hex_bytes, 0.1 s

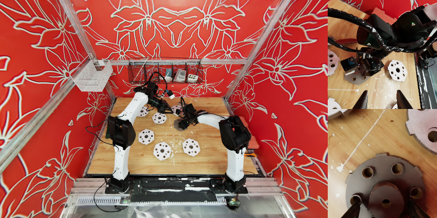R 145 763 480, -32 90 30, 70 1 71, 66. L 41 553 453, 82 56 -10, 15 -38 -91, 36. Camera 791, -1 76 64, 100 1 0

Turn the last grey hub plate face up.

7FB7FE80080080080049F8008008008008008009B4
